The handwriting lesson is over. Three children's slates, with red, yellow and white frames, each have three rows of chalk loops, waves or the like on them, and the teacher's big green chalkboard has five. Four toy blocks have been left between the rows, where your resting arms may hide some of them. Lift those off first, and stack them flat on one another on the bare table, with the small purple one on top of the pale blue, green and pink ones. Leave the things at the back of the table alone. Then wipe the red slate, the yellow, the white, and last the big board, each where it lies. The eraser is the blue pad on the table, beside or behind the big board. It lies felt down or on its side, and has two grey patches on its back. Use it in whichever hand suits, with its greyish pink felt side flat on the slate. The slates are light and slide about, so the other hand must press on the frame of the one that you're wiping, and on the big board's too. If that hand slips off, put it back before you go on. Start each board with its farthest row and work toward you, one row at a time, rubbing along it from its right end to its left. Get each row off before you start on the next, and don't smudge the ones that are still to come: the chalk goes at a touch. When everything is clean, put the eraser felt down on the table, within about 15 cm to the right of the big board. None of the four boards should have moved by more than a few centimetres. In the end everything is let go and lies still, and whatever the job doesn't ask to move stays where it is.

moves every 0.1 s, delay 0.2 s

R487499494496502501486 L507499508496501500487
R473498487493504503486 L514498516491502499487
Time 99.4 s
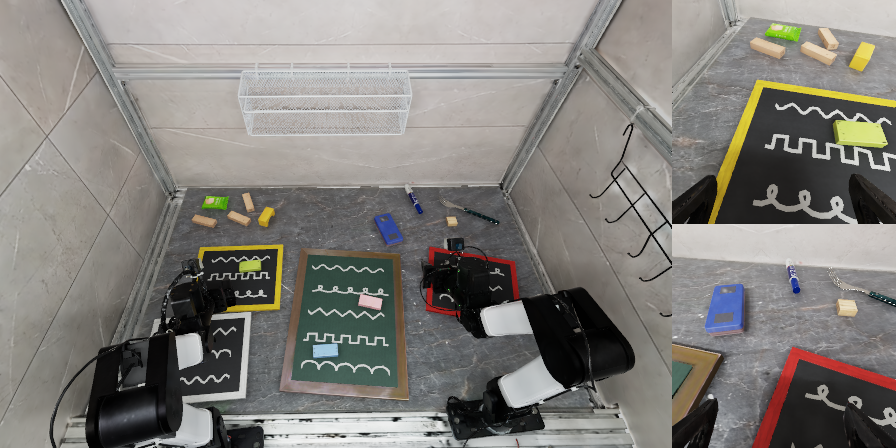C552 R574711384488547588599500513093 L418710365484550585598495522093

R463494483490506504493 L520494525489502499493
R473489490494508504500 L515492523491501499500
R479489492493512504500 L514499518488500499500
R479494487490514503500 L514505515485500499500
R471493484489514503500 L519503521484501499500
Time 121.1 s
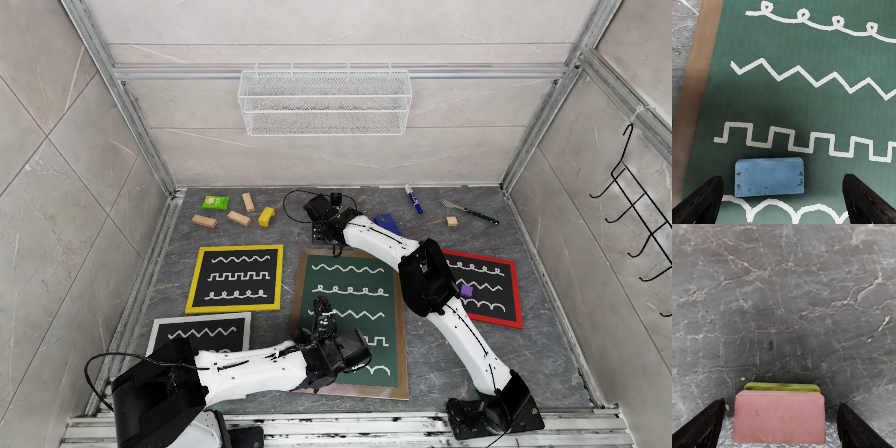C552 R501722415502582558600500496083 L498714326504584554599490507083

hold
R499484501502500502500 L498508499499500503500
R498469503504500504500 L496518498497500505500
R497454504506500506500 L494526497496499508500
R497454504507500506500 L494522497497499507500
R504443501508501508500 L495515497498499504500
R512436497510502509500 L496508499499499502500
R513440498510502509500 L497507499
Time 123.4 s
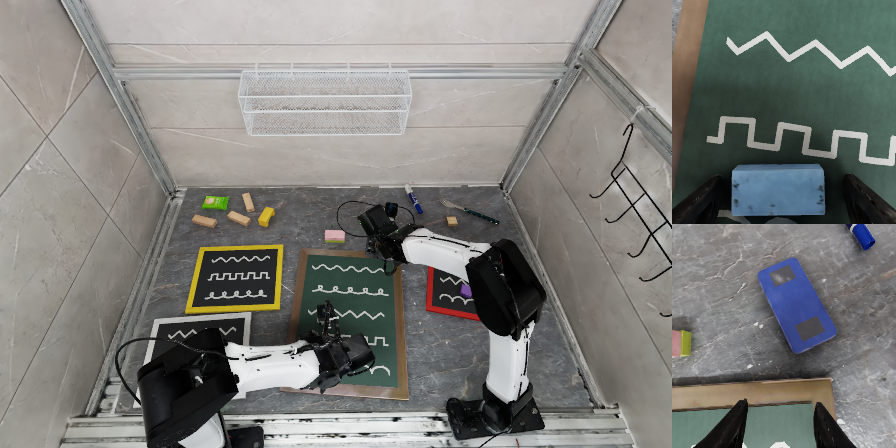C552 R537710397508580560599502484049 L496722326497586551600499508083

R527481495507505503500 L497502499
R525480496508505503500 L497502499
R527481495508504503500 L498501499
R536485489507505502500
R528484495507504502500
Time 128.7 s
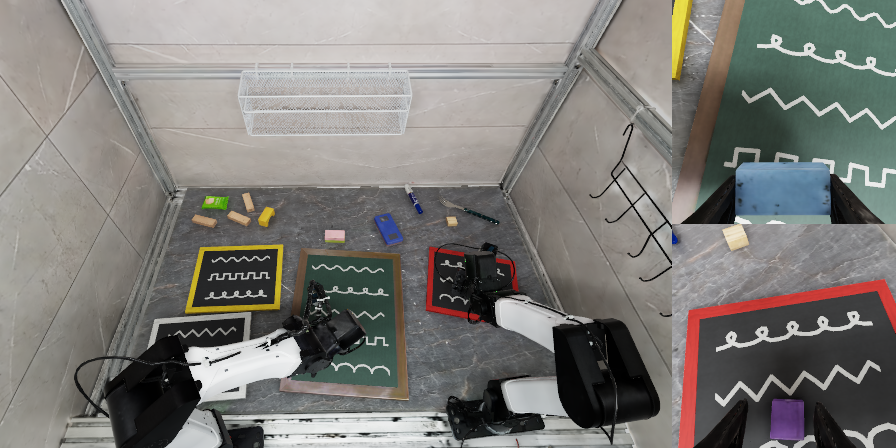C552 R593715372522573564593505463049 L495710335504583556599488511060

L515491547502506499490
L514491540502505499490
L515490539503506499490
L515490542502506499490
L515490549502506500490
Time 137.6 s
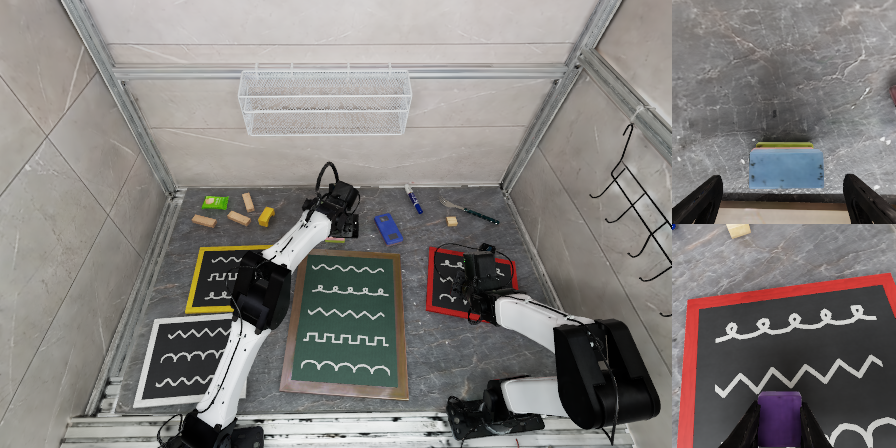C552 R591713373520575563594503466028 L500709412503585553600498497084

R467499501489499498490 L472489473499499498500
R482506497490501498490 L482501482
R480499505496502499490 L483501482498500499500
R475494511500502500490 L482496480499500498500
R465493518502500501490 L475493471498500498500
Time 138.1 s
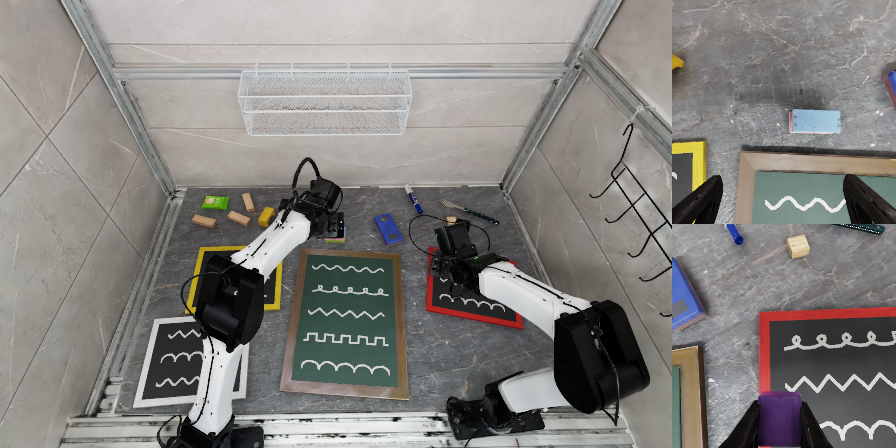C552 R576704378516580558596500473028 L489699401503585553600496500084

R474494514 L481489481
R476494514503501501490 L481488482501500498500
R474493516503501501490 L480493479500500498500
R464492521503499501490 L475499469496500499500
R473493516 L481498479
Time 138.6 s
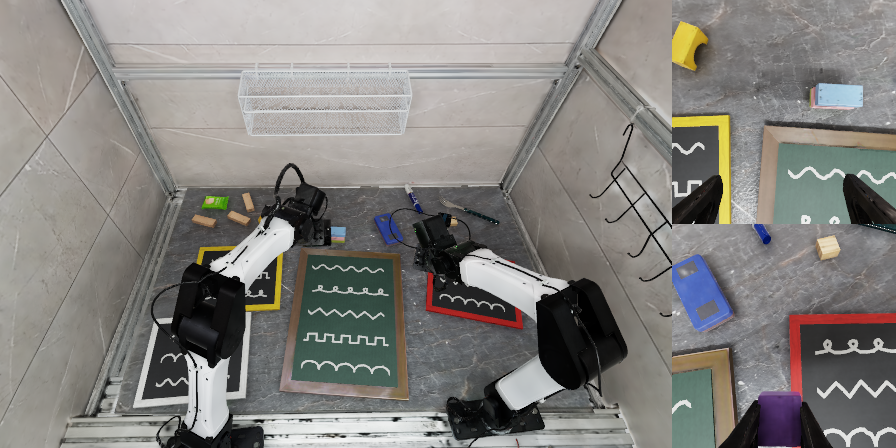C552 R565704383514580558597500476028 L481697392503587550600496502084

R474493515503500501490 L481496479498500499500
R473494516 L479500473496500500500
R464493520502500500490 L473503464494500500500
R473494515 L479501474496500500500
R475495513502500500490 L479500473496500500500
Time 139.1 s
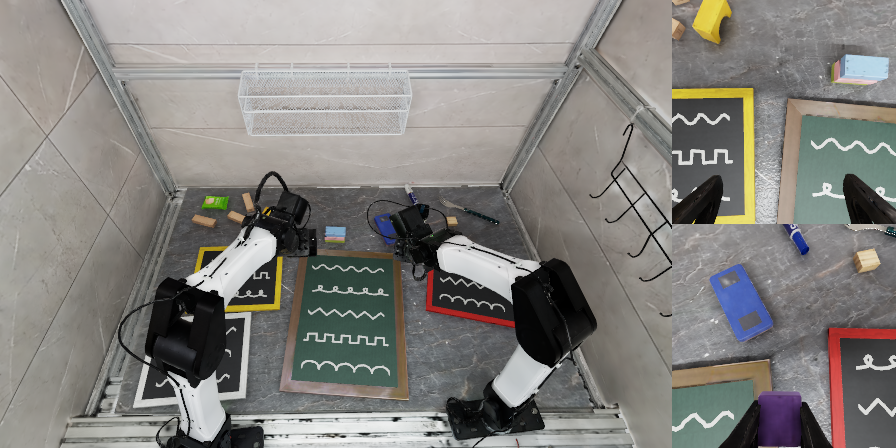C552 R550703391511580559598501481028 L470696381502589546600496504084

R475495514502500500490 L478502470495501500500
R466494519502499500490 L473505462493501501500
R473495514 L479504471494500500500
R474495513502499500490 L480504472494501500500
R473495513502499500490 L479506469493501500500
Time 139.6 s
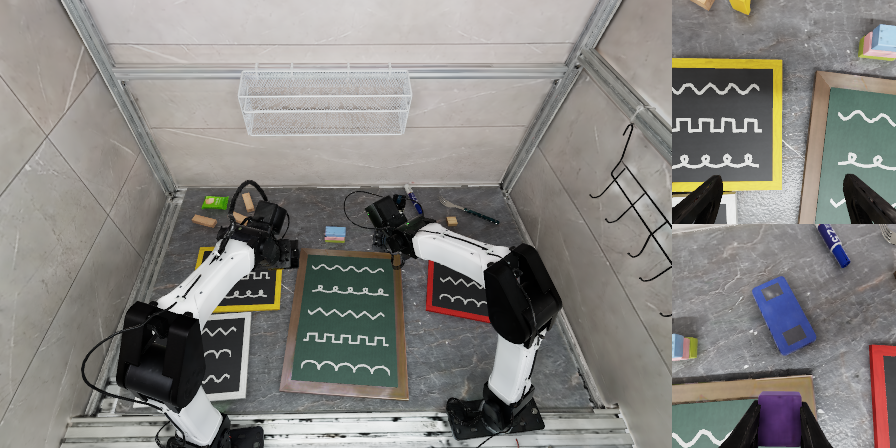C552 R537702398508580560599502485028 L460694371500590543600496507084

R465494519 L473508461492501501500
R473496513502499500490 L479506469493500501500
R474497512502499500490 L480504470494501500500
R474497513501499500490 L479506468493501500500
R465495519502499500490 L473508460491501500500
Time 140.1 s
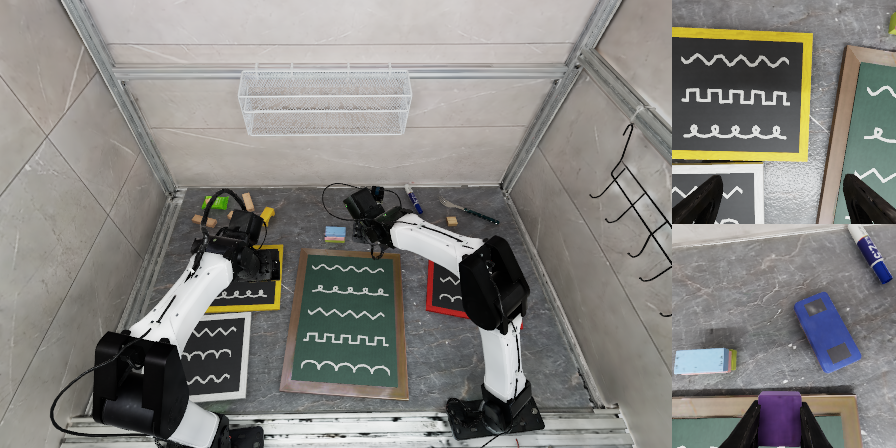C552 R526702403505579561599502489028 L451692362499592540600498509084

R473496513 L480507468492501501500
R474500509501499499490 L482508469492501500500
R476502510501499499490 L482511467492502500500
R472501515 L479513464491501500500
R477502511501499499490 L482511469493501500500
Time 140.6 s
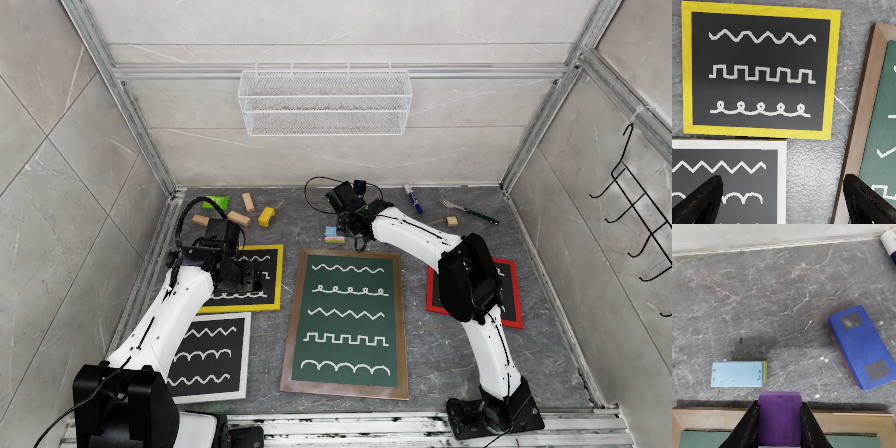C552 R513701410502578562600503493028 L442692352498594535599498511084

R483506506 L488513475494502500500
R488508504 L492518479494502499500
R490509504501500499490 L493519481494502499500
R491509504 L494517484495502499500
R492507503 L496514487496502499500
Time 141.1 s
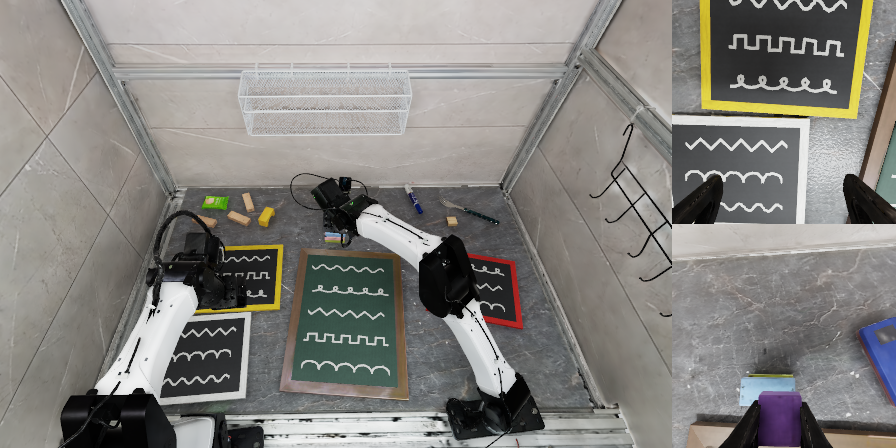C552 R505704414501578562600503495028 L434694344496595530599500512084

R491503505 L497513489497502499500
R491501505 L498513490497501499500
R491502505503500500490 L498513491497501499500
R492503504 L497512492
R494502503 L498510494
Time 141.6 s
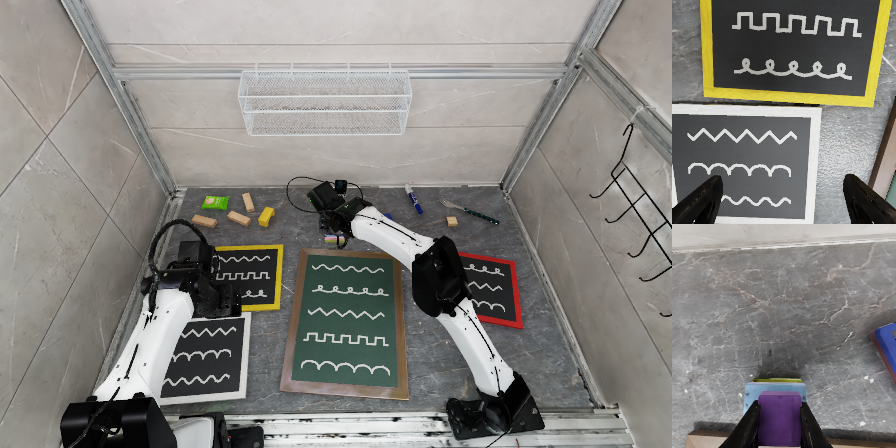C552 R503707415501579562600503496028 L432697340495596527599501512084

R495499503 L500508496
R496497502 L502507497
R497495502 L502507498
R497496502 L502506498
R497496502 L501503499
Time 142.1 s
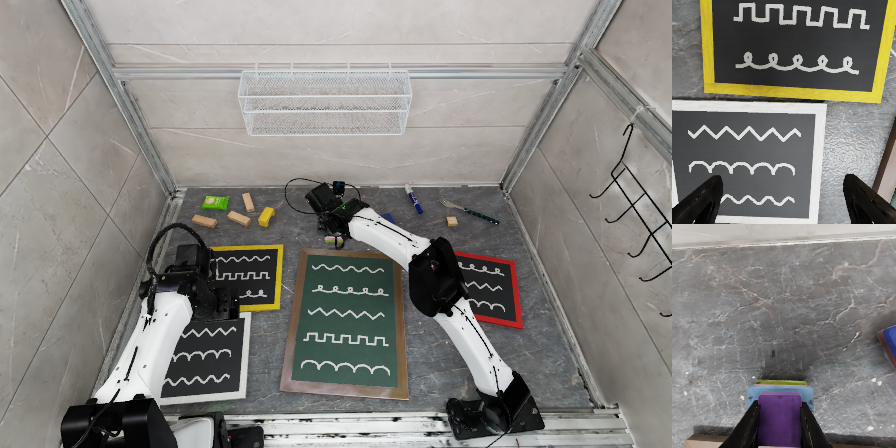C552 R502709416501579562600502496028 L431698339496596527599501511084

R497497502 L501502500
R498498501
hold
hold
hold
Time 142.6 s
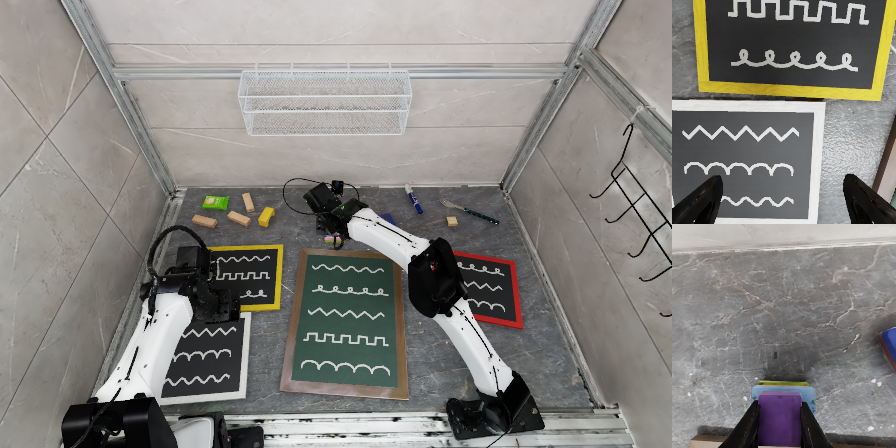C552 R501708416501578563600502496028 L432699339497596527599500511084

R500505501499500500490
R500509501
R500511500
R501511500498500499490
R501509499
R502511499
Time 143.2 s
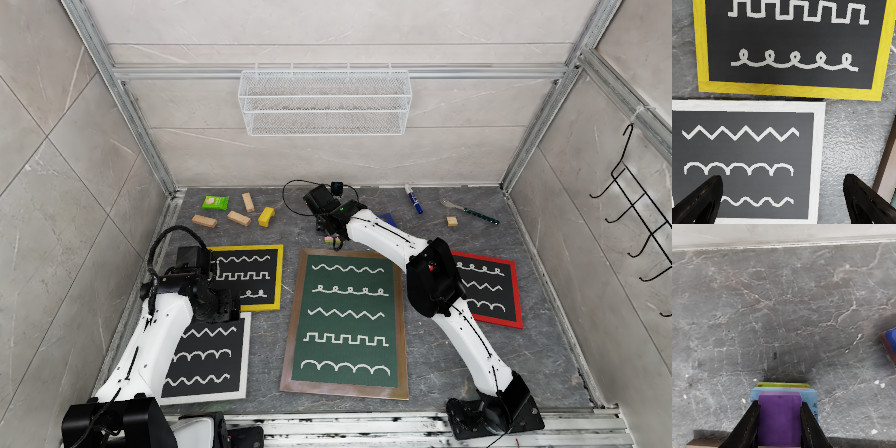C552 R501710416502578563600502496028 L432699339497596527599500511084

R502509498
R502506498
R502508498498500499490
R502508498
R503508497
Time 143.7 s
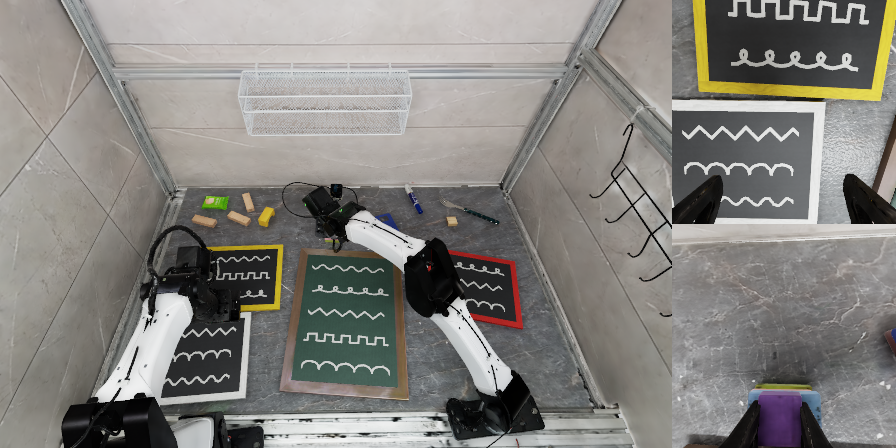C552 R501712416502578563600501496029 L432699339497596527599500511084

R503506497
R503502498
R503502498
R503502498
R502501498
R502501498
R502501498
R501501499
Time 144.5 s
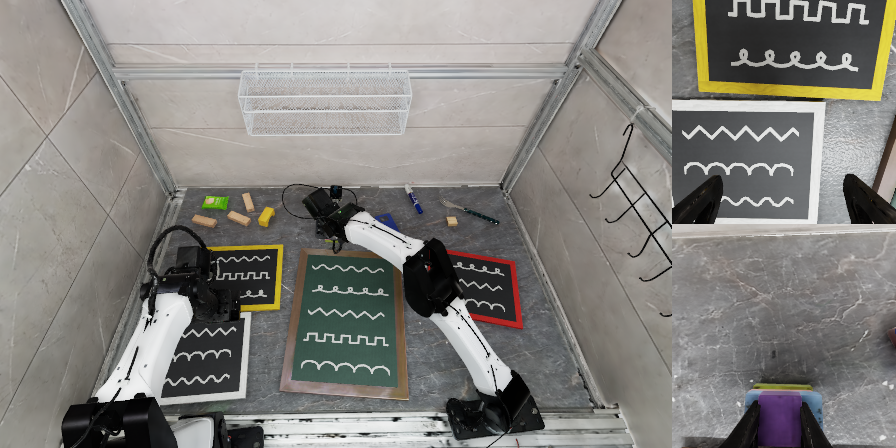C552 R501714416503579562600500496029 L432699339497596527599500511084

hold
hold
hold
R500500500500500501525
R500500500500500501525
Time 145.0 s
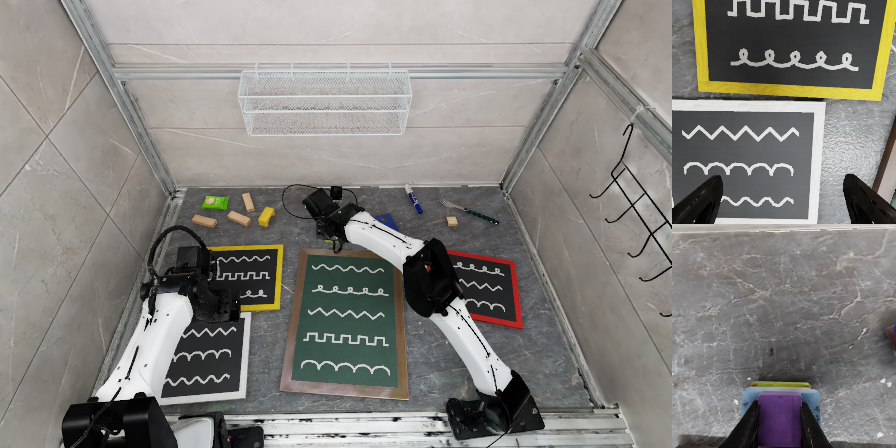C552 R502714416503579561600499496029 L432700339497596526599500511084

R499500499500500501518
hold
hold
hold
R499475501503500504500
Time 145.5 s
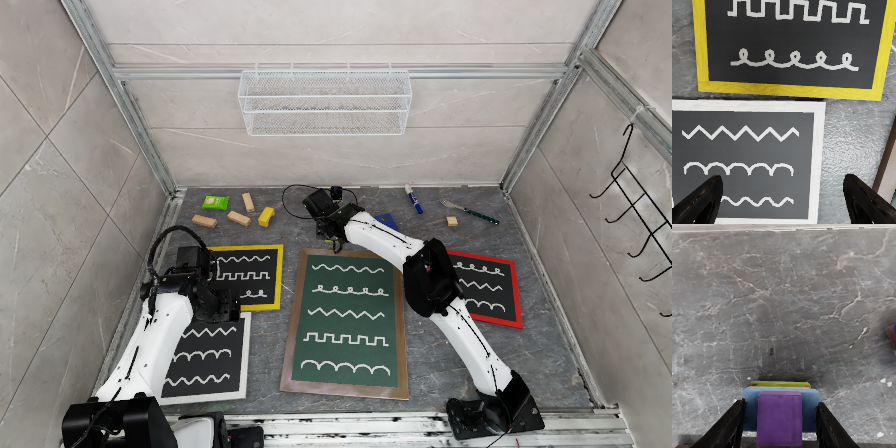C552 R502714415503579561600499496052 L432700339497596526599500511084

R499453501506500506500
R507439503505498507500
R515428506505496507500
R529441509499493503500
R542464510493491498500
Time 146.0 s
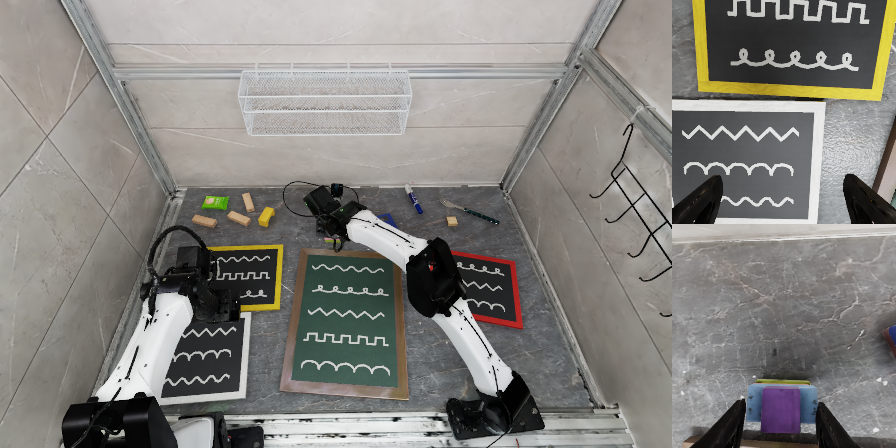C552 R502706416499578563600504497052 L432700339497596526599500511084

R541486507490490495500
R540495504488487494500
R536491503488485495500
R529487502489485496500
R529487503490484497525
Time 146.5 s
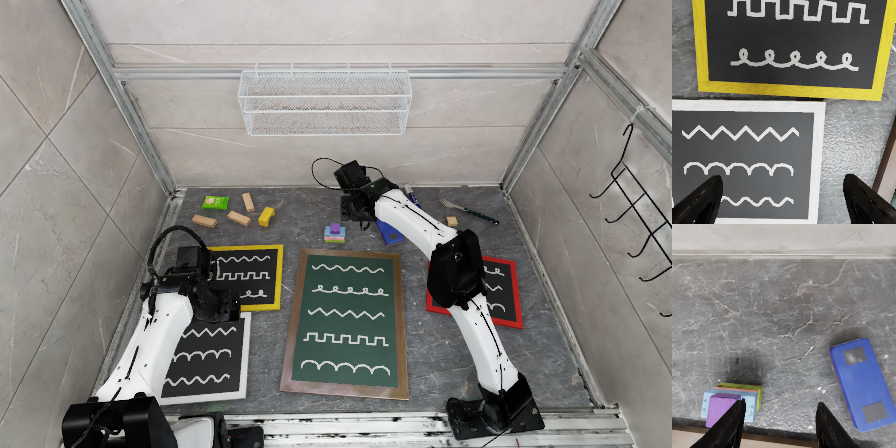C552 R520701421497585552600500505052 L432700339497596526599500511084

R534498503487484495525
R535513500485485494512
R534526499484486494500
R531534494484486495500
R525534494486486496500
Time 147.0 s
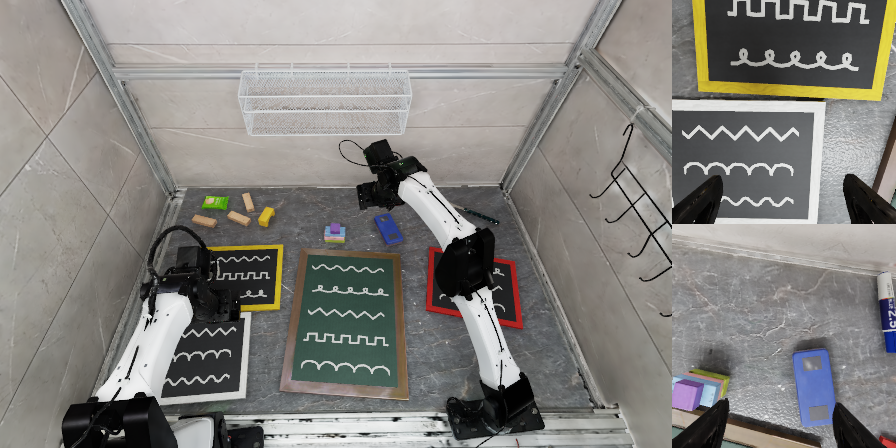C552 R534697425493590543598499518077 L432700339497596526599500511084

R517526496490488498500
R508524497494491499500
R502522497496493500500
R500523497497495500500
R499513500499496501500
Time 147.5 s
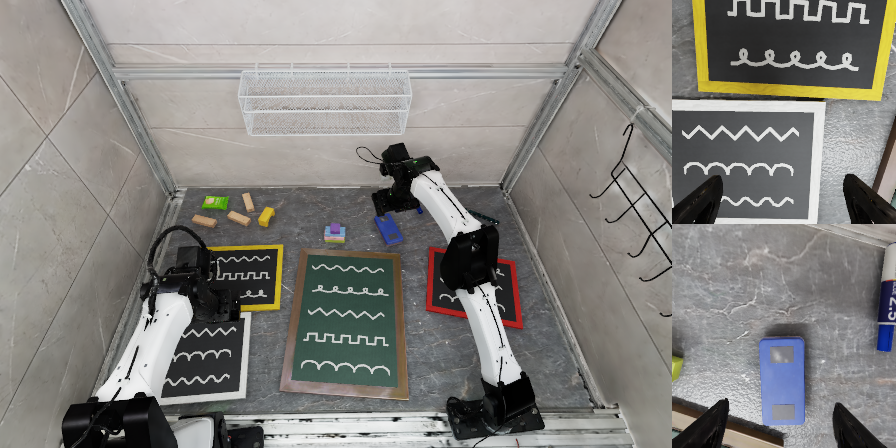C552 R543708424493595530596498527077 L432700339497596526599500511084

R497505503502497502500
R497501504502497502500
R499501503502498501500
R499498504502498502500
R500501502
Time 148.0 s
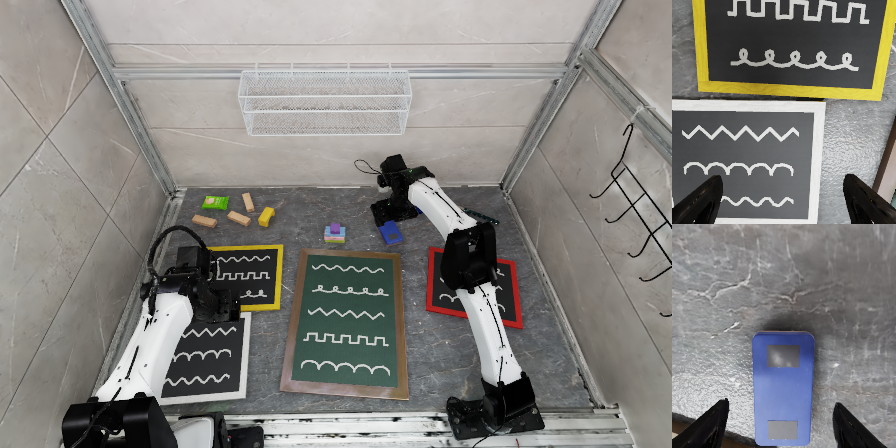C552 R542715424493596528595499530077 L432700339497596526599500511084

R500498501
R500495501
R500490503502498501500
R500490502
R500490502
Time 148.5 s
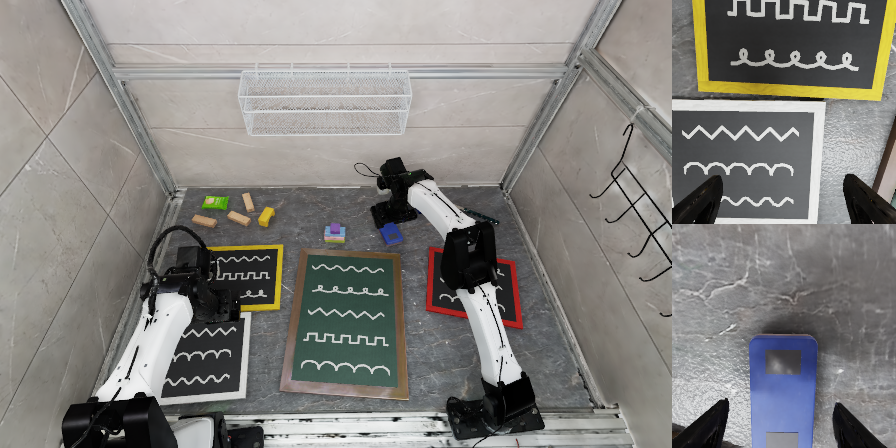C552 R542718424492596528595499530077 L432700339497596526599500511084

R500490502
R500490501
R500490501
R499491501
R499491501
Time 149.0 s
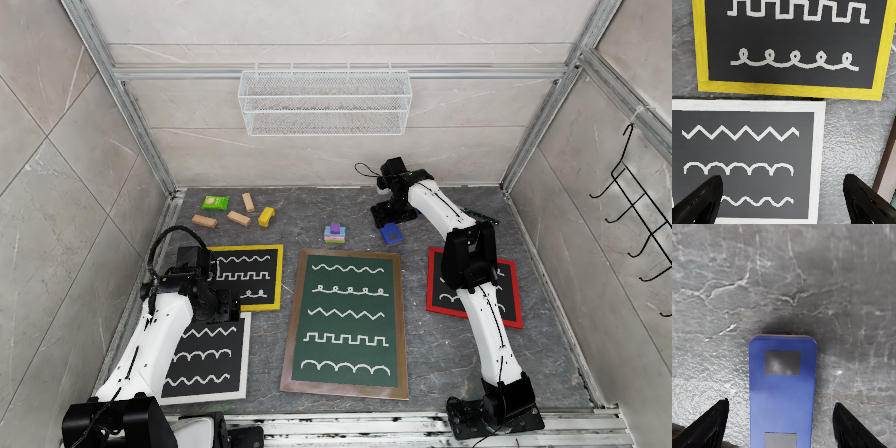C552 R542718424492596528595499531077 L432700339497596526599500511084

R499491501
R499492501
R500495500
R500498500
hold
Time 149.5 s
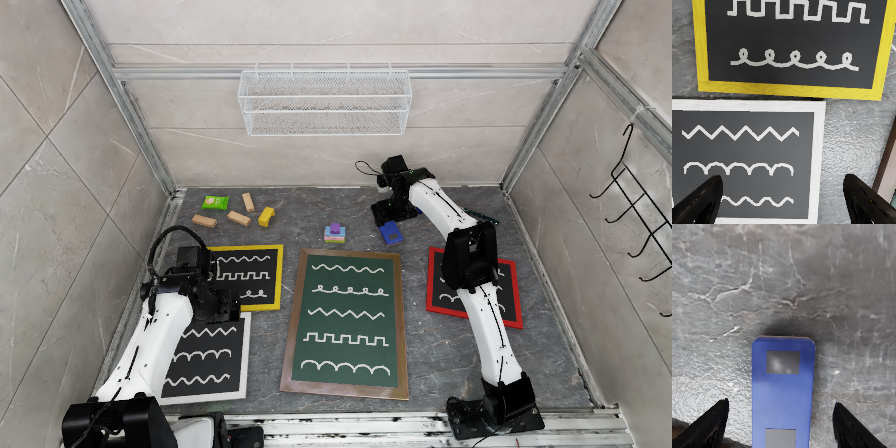C552 R542715425491595529595499532077 L432700339497596526599500511084

R500503499
R500503499
R500503499
R500503500
R500503500
R500503499
R500503499
R500503500
R500510498498501500500
R501515497497501499500
R501520497496501499500
R501523496496501499500
R501526496495501498500
R501528495495501498500
R501527496495501498500
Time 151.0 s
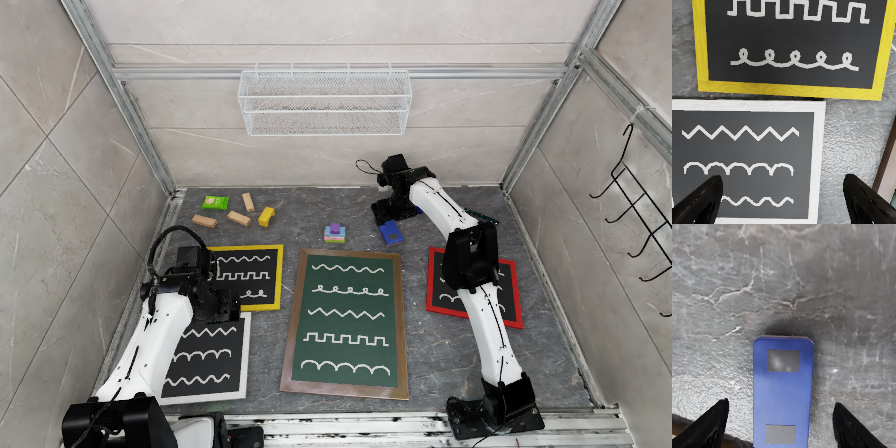C552 R542715424491595529595499532077 L432700339497596526599500511084

R502529495495501498500
R502531495494501498500
R502532495494501498500
R502532495494501498500
R501531495494501498500
R501530495494501498500
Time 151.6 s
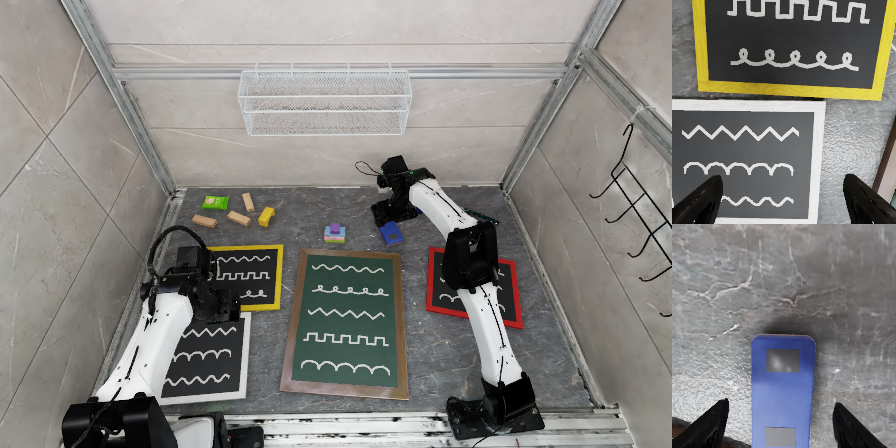C552 R542716424491596528595499532077 L432700339497596526599500511084

R501529495494501498500
R501527496495501498500
R501525496495501498500
R501524496495501498500
R501521497496501499500
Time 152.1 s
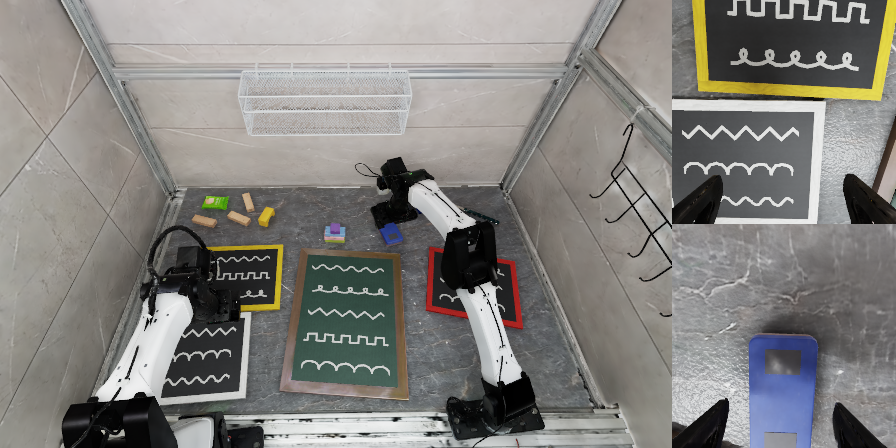C552 R542719424492596527595499532077 L432700339497596526599500511084

R501512498
hold
R500497501
R500497501
R500497501
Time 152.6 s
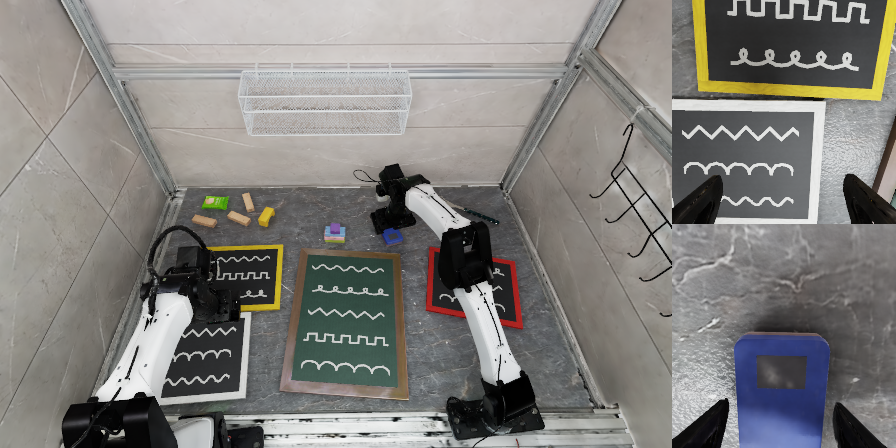C552 R543725423493597523595499531077 L432700339497596526599500511084

R500497500
R500497501
R500497500
R500497500
R500497500
R500498500
R500498500
R500497500
R500497500
R500497500501500500461
R500496501501500500461
R500495501501500500480
R499495501501500500485
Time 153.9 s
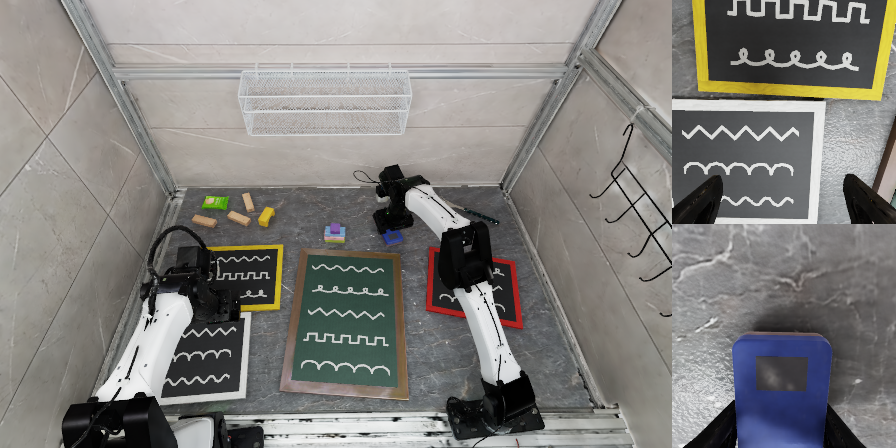C552 R543725422493597522595499531056 L432700339497596526599500511084

R499495501501500500485
R499495501501500500485
R499480503504500501490 L514501504500502497460
R498466504507500502490 L528502509500503495460
R498452506509500503490 L540502513500505493460
R498458506508500503490 L534500513501504494460
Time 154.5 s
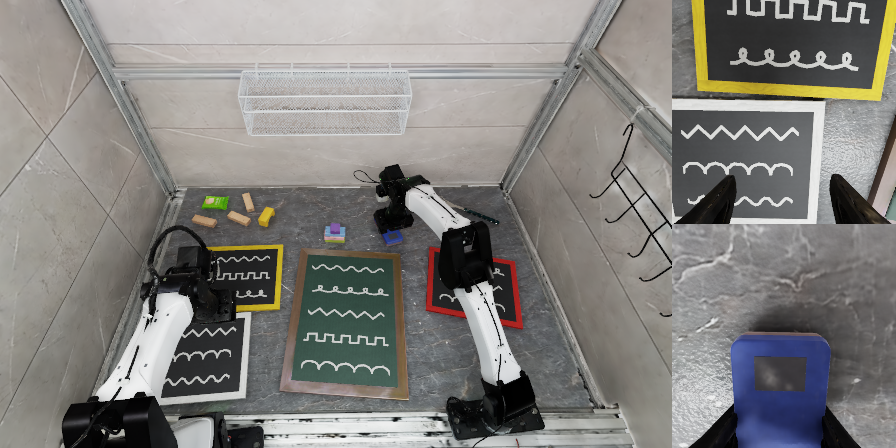C552 R543723423493597524595499531053 L434700339498597525600500510045

R503468503506504503490 L534496517503502493465
R507478500503507503490 L537492522505502493487
R510480497502509503490 L545492525505504492500
R509484499502508503490 L536492522505503493500
R513490498501511503490 L535493521505502492500
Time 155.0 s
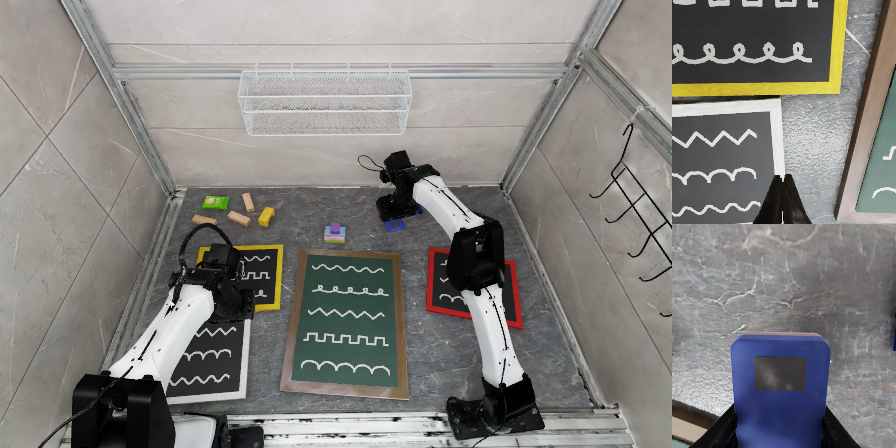C552 R543709423490594532596501528053 L447703340505598521600494503000

R516496497499514503490 L538492522505502492500
R519501495497516503490 L547493524505504491500
R515501498498513502490 L538492522505503492500
R515500497499514502490 L538492521505503491500
R516499495499515503490 L540492522505503491500
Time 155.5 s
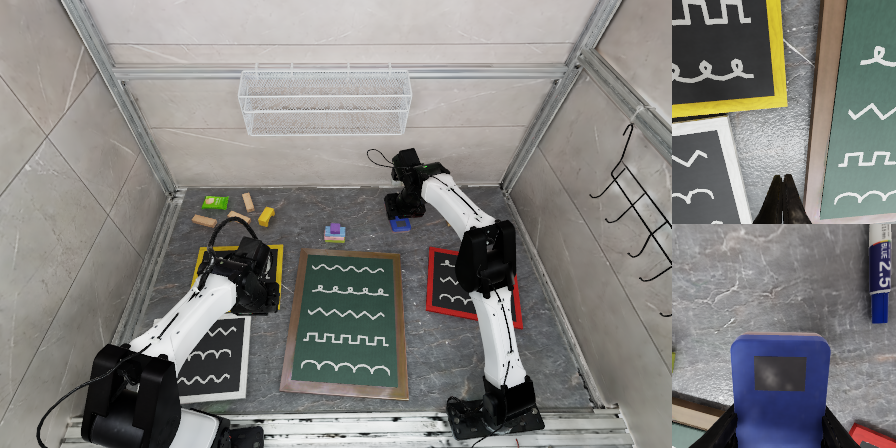C552 R548706421491595531599504514053 L461704345513597521599487498000

R518499493498517503490 L549492524505504490500
R516497499500514502490 L540492521505503491500
R516498500500514502490 L540492521505503491500
R517500497499515502490 L542491521505503490500
R519501494498517502490 L550491524506505489500
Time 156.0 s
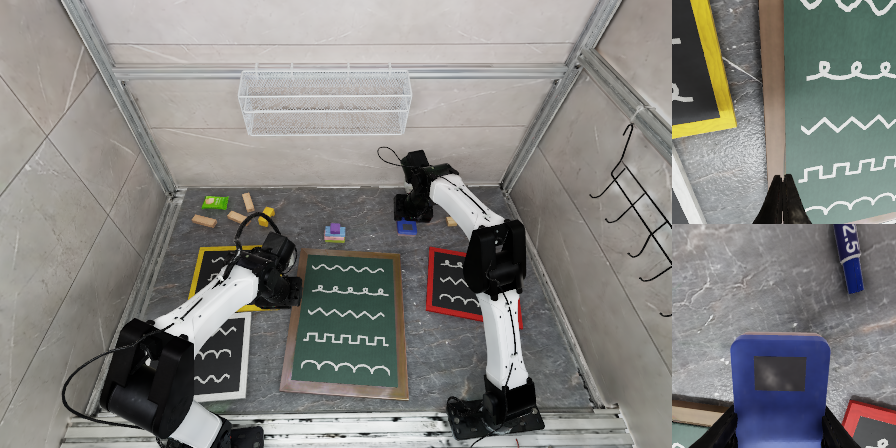C552 R554706417493595529600508496053 L475705350521596521598480494000

R516500497499514501490 L541491520505504491500
R517499498500514501490 L541491520505504491500
R518500496499515501490 L544490521505504490500
R521501493498517501490 L551491523506505489500
R518500497499514500490 L543491519505505490500
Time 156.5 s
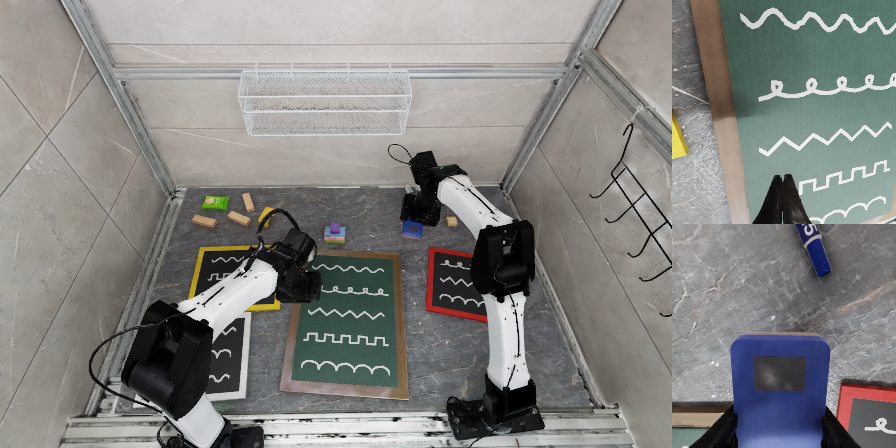C552 R559706414495596527597511479053 L489706355529593521596473489000

R518501496499515500490 L543491518505505490500
R519502494499516500490 L545490520506505490500
R521503491498517500490 L553490522506505489500
R518501495499514499490 L544490518505505490500
R519500497500515499490 L544490518505504489500
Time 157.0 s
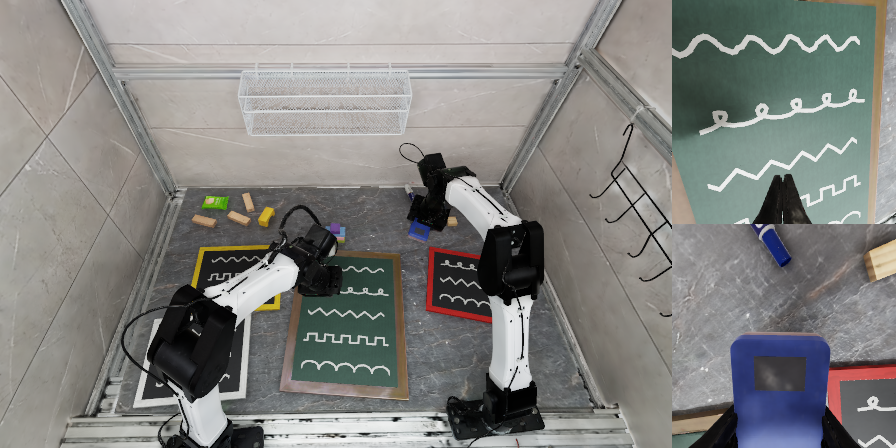C552 R565706411497597524591512461053 L504707359537591520593466483000

R520501495499516499490 L545489519506504489500
R522503492498517499490 L553489521506505488500
R519503495499514499490 L546489517506505490500
R520503493498515499490 L546489517505505489500
R520503492498516499490 L546488518506505489500
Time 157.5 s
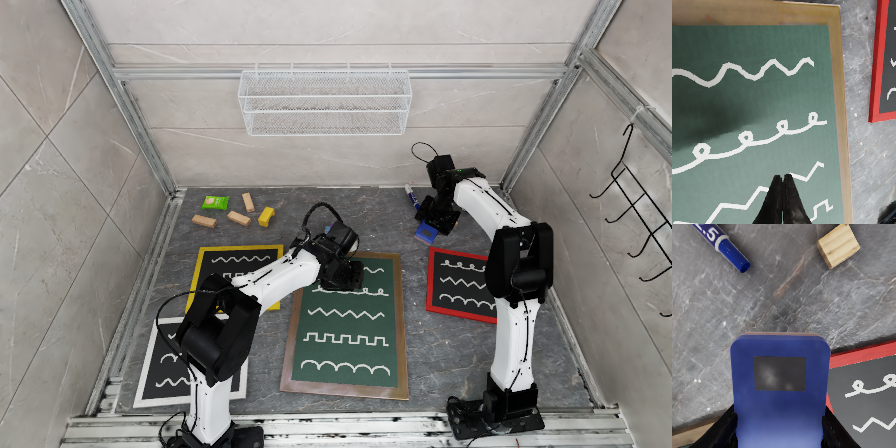C552 R571705408500597524583513446053 L518708364545587520589460478000

R522503491498517499490 L553488521506506488500
R519503492498514498490 L545489516506506489500
R520502492498515498490 L546489515505506489500
R521503491498516498490 L547488515505506489500
R523504488497517498490 L554487519506506488500
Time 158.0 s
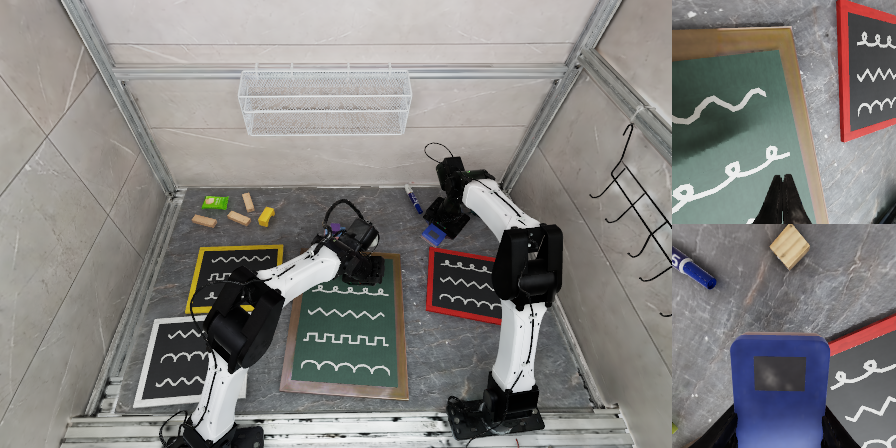C552 R577705406502597522572514432053 L531709368552583520585454473000

R520504490497514498490 L545488514506505489500
R520504491498515498490 L545489512506505489500
R521504489497516498490 L547488514506506489500
R523504487497517498490 L555486519507506487500
R520503491498514498490 L545487514506506489500
